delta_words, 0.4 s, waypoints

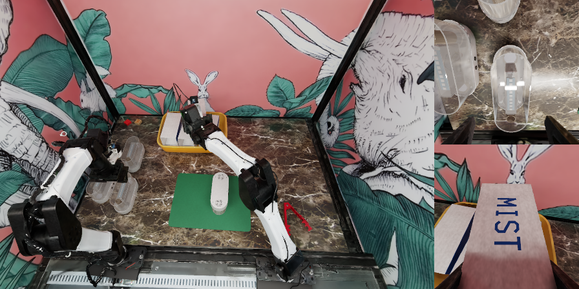R -87 662 641, -7 51 86, 99 -4 11, 79. L -402 732 381, -1 100 8, 100 2 -3, 80. Camera 878, 0 80 60, 100 0 0

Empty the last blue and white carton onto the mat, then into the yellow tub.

R left 6 down 14 away 16 tipaway 2 ccw 2 tipleft 3 close 5 L near 1 tipaway 0 open 1
